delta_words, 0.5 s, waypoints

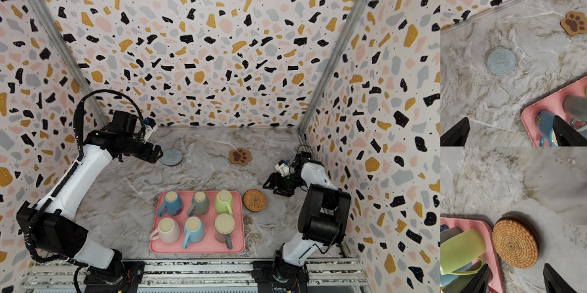R 240 797 439, -53 83 16, 83 55 -12, 60. L -259 628 509, 25 82 52, 91 -1 -42, 91. Camera 886, 2 76 65, 100 -2 0

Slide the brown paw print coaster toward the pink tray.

R left 69 down 19 away 201 tipaway 16 ccw 2 tipright 28 open 1 L right 0 open 1
